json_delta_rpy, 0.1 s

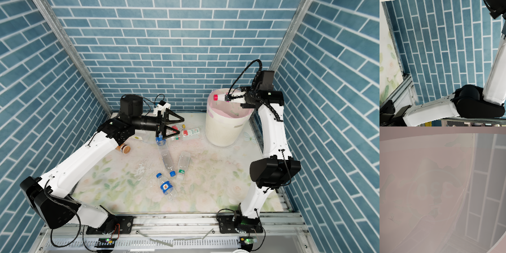R 516 -345 349, 80 1 -60, 60 2 80, 43. L 297 -23 374, 6 -97 -22, -13 -22 97, 94. Camera -55 -60 797, 64 -1 -77, -1 -100 1

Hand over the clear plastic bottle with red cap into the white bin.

{"right": {"position": {"x": 0.0, "y": 0.3, "z": -0.1}, "grip": 0.26}, "left": {"grip": 1.00}}
